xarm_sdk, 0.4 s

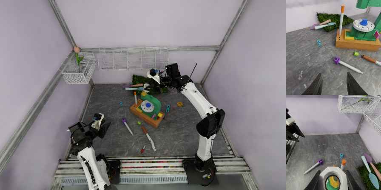R 398 27 344, 10 93 -36, 100 -10 2, 38. L 222 287 200, 78 -46 -42, -50 -87 1, 38. Camera -113 59 888, 63 -1 -78, -2 -100 0
right.set_servo_cartesian([397.6, 27.4, 344.3, 177.2, -68.9, 87.0])
right.set_gripper_position(354)
left.set_servo_cartesian([222.1, 287.0, 199.8, 178.3, -64.9, -28.3])
left.set_gripper_position(358)

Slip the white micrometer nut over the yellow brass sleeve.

right.set_servo_cartesian([409.9, 43.8, 325.7, 179.4, -67.8, 84.4])
right.set_gripper_position(290)
left.set_servo_cartesian([222.1, 287.1, 199.8, 178.4, -64.9, -28.3])
left.set_gripper_position(366)
